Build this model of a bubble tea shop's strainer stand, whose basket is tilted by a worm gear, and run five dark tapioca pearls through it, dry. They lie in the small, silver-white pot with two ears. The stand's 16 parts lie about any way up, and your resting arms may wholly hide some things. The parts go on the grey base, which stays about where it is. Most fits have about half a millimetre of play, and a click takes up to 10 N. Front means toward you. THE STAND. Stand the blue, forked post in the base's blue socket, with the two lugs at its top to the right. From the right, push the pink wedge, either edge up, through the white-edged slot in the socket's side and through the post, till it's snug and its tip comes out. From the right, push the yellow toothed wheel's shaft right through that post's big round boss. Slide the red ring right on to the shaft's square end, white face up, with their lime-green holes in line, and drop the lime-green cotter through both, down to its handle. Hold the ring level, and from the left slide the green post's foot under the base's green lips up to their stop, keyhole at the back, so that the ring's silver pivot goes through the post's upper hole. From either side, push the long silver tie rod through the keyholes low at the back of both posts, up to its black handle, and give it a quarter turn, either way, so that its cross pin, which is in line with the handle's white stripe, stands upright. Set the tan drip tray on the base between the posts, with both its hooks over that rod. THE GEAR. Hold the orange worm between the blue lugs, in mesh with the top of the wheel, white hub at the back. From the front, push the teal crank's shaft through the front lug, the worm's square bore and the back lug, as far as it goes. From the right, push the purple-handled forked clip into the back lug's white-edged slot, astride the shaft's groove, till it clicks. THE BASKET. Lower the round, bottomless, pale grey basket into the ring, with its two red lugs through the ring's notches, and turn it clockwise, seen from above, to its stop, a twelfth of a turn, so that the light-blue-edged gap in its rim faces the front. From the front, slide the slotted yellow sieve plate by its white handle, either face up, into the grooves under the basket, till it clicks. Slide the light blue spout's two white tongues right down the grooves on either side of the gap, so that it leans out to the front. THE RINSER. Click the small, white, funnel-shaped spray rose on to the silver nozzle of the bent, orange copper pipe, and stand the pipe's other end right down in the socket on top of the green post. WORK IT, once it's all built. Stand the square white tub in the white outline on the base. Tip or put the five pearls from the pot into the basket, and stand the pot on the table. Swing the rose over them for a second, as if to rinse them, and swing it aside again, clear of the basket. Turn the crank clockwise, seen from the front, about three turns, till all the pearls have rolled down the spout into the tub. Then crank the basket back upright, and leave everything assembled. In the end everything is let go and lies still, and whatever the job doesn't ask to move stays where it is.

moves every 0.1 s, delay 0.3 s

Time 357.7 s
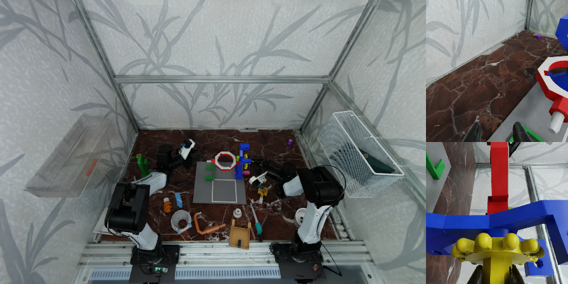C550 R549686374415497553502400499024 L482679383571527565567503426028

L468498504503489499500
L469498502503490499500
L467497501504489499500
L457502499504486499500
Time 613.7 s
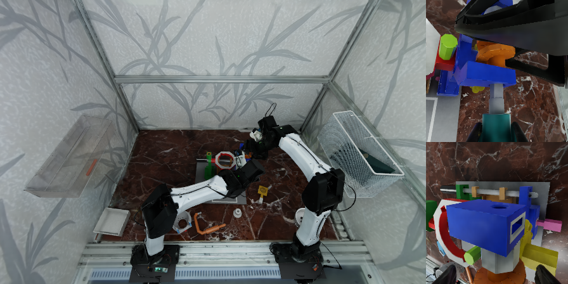C550 R544675374450585516586551499071 L545675355537563569587450498023

hold
hold
L500502498498500501490
L500504495496500501490
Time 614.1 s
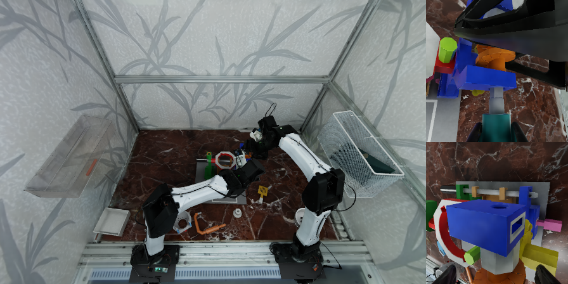C550 R544675374450585516586551499071 L545675355537562569587450498023

L498501501498499501490
L496498507500497500490
L496497509
L496496511501497499490
L497495511501497498490
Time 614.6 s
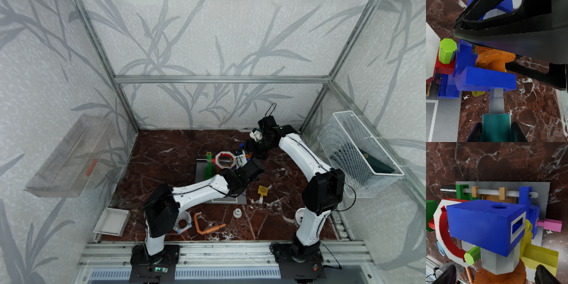C550 R544675374450585516586551499071 L545675356536563569587451499023

L497493512502497498490
L497493513502497498490
L497494513502497498490
L497494514502497497490
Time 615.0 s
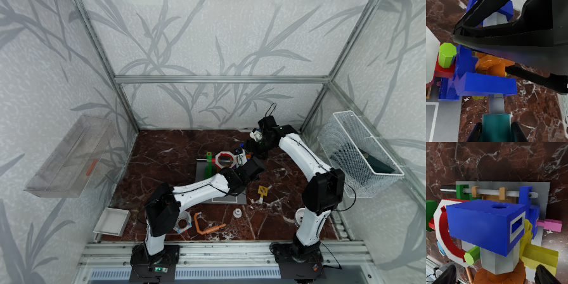C550 R544675374450585516586551499071 L545675357535563569588452499023

L497494514502497497490
L497494515502497497490
L497494517502497497490
L497494518503497498490
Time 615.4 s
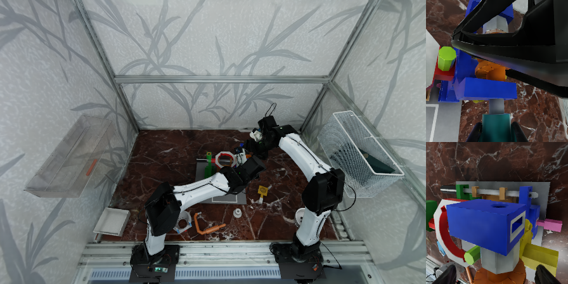C550 R544675374450585516586551499071 L545675358535563569588452499023

L497494518503497498490
L498496515502498498490
L500498513
L501499510501499498490
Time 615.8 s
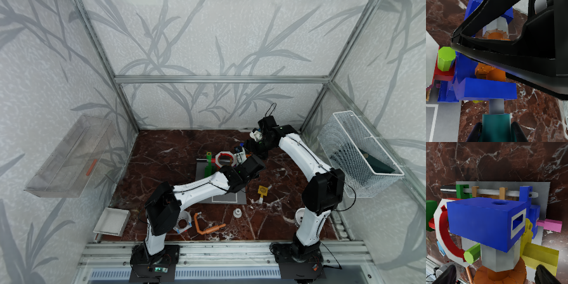C550 R544675374450585516586551499071 L545674358536564568588452499023

L501499509
L501499509
L501499510
L501499510
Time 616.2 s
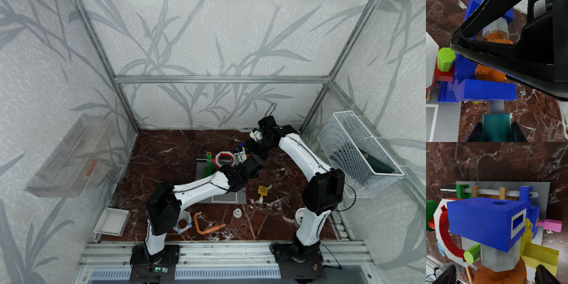C550 R544675374450585516586551499071 L545674358536564568588452499023

L501499509
L501499509
L501499510
L500499510
L501499509
L504480510505499493490
L507460510508499488490
L505459515509498488490
L502458520510496487490
L503459520510496488490
L503460520509497488490
L506461515508498488490
L506462513508498489490
L508462509508499489490
L509463505507500490490
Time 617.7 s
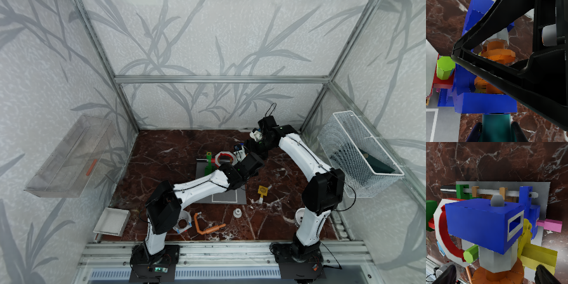C550 R544675374450585516586551499071 L545674361536564568587452499023

L507470503506500492490
L506476502504500494490
L504480502503500495490
L503483501502500496490
L503486500501500497490
L502489500501500498490
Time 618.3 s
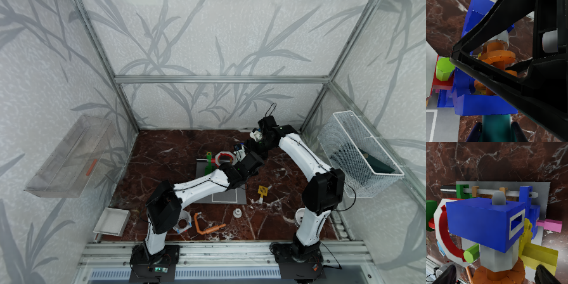C550 R544675374450585516586551499071 L545674361536564568587451499023

L501492499500500499490
L500495499
L500497498499500500490
L500497498
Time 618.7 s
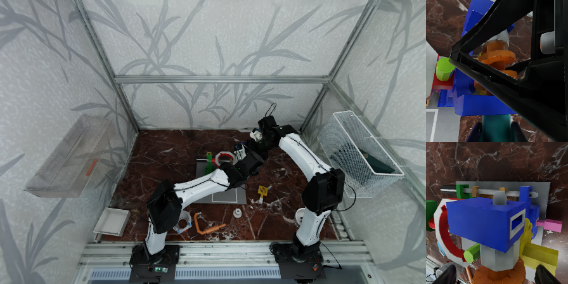C550 R544675374450585516586551499071 L545674361536565567588452500023

L500497498
L499497498
L499497498
L500497498
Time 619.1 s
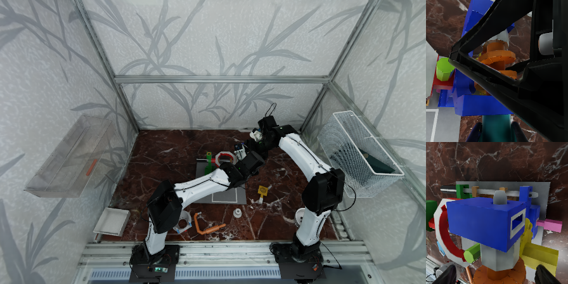C550 R544675374450585516586551499071 L545674361535565567588453500023

L499497498
L500498498
L500498498
L500498498
L500498498
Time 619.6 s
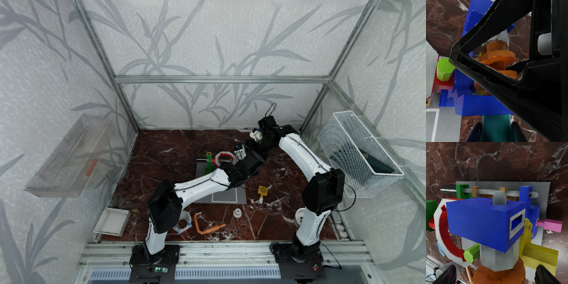C550 R544675374450585516586551499071 L545674361535565567588453500023

L500498498
L500498498
L500497499
L500497499
L500497499
L500497499
L500497499
L501497499
L500497499
L500498499
L500498499
L500498499
L500498499
L500498499
L500498499
L501500501502500499490
L501502504503500498490
L501504506504499498490
L501504506504499498490
L502503506504499499490
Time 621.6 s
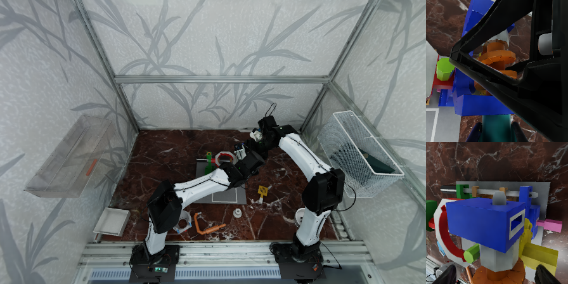C550 R544675374450585516586551499071 L545674361535565567588452500023

L501503506503499500490
L501503506503499500490
L501503506503499500490
L501503506503499500490
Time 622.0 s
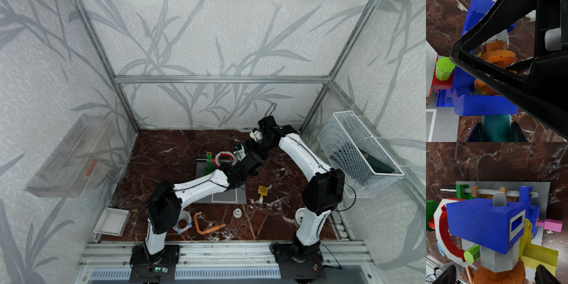C550 R544675374450585516586551499071 L545674361537564568587451499023

L501503506503500501490
L500503506503500501490
L500503505
R507491493498499499500 L500503505
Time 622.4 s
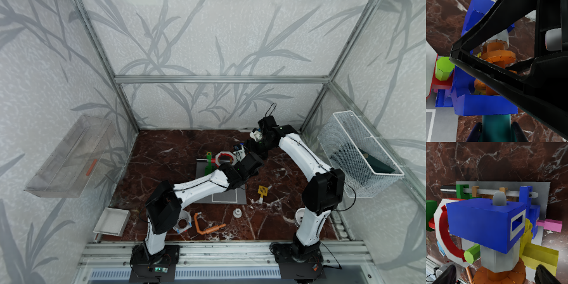C550 R544675374450585516586551499071 L545674361537563568587450499023

R515481487496498499500 L501503506
R520474491498499497500 L500503506
R524473499502500496500 L500503506
R523479512507501494500 L500503506
